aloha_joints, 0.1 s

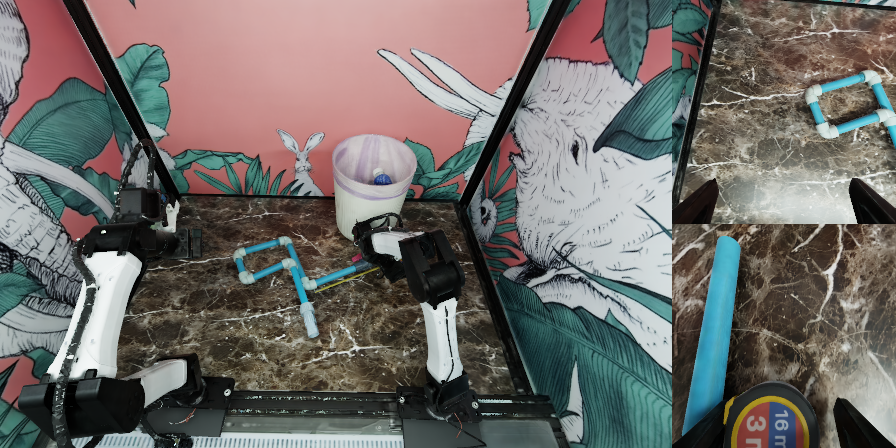R joints 24 123 79 -44 41 87, 398 -245 24, 29 -59 -75, -89 -45 1, 70. L joints 9 62 72 -65 0 0, 263 342 268, 56 8 -83, 14 -99 0, 92. Camera -175 -42 882, 65 1 -76, 4 -100 2
[0.161, 1.082, 1.259, -1.134, 0.001, 0.007, 0.99, 0.426, 2.143, 1.375, -0.764, 0.719, 1.521, 0.76]

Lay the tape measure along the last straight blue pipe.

[0.161, 1.082, 1.259, -1.134, 0.001, 0.007, 1.00, 0.426, 2.143, 1.375, -0.764, 0.719, 1.521, 0.75]
